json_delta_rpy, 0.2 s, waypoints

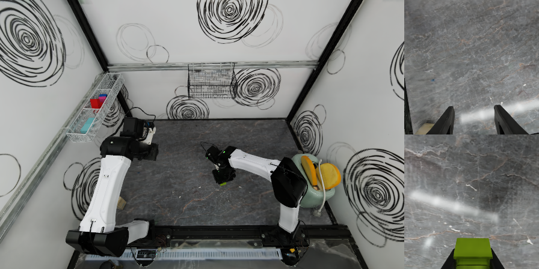R 242 -46 62, -1 0 -100, 29 -96 -1, 31. L 279 276 285, 49 -9 -87, -17 -99 0, 44. Camera -125 55 885, 64 0 -77, -1 -100 -1

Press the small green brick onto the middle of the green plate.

{"right": {"position": {"x": 41.5, "y": -14.8, "z": 3.9}, "rotation": {"roll": -0.4, "pitch": -0.3, "yaw": 7.4}, "grip": 0.00}, "left": {"position": {"x": 0.6, "y": -0.3, "z": 1.1}, "rotation": {"roll": 0.0, "pitch": -0.6, "yaw": 0.3}}}
